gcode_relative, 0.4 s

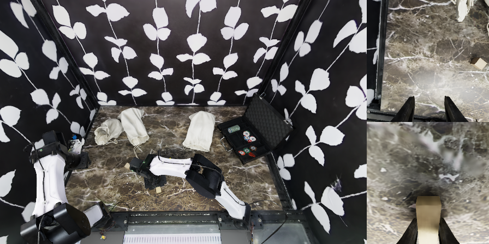R 161 84 16, -1 -2 -100, 25 -97 1, 24. L 212 406 173, 32 4 -95, 14 -99 0, 40. Camera -120 -39 877, 63 -1 -77, -1 -100 1

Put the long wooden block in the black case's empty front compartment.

T1 G91 G1 X7.8 Y-16.4 Z46.8 A0.0 B0.4 C0.1 S17.7
T2 G91 G1 X0.0 Y0.0 Z0.0 A0.0 B0.0 C0.0 S40.6
